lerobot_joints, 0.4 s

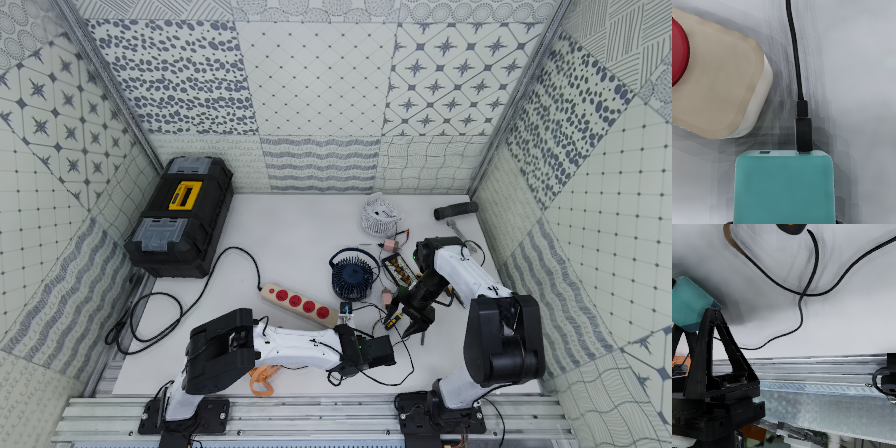R joints 4 91 63 -85 -31 26, 177 -203 126, -39 49 -78, -53 -81 -24, 50. L joints -79 121 82 -46 -31 -74, 170 -73 26, 50 4 -87, -1 -100 -5, 40. Camera -100 -50 884, 62 0 -78, 0 -100 0
{"right_j1.pos": 3.6, "right_j2.pos": 91.1, "right_j3.pos": 62.5, "right_j4.pos": -85.2, "right_j5.pos": -30.5, "right_j6.pos": 26.1, "right_grip.pos": 57, "left_j1.pos": -79.1, "left_j2.pos": 120.6, "left_j3.pos": 81.6, "left_j4.pos": -45.5, "left_j5.pos": -31.2, "left_j6.pos": -74.5, "left_grip.pos": 45}

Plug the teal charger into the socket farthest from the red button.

{"right_j1.pos": 16.3, "right_j2.pos": 95.3, "right_j3.pos": 66.7, "right_j4.pos": -82.4, "right_j5.pos": -30.2, "right_j6.pos": 35.5, "right_grip.pos": 56, "left_j1.pos": -85.4, "left_j2.pos": 109.7, "left_j3.pos": 68.8, "left_j4.pos": -34.8, "left_j5.pos": -40.6, "left_j6.pos": -65.0, "left_grip.pos": 0}
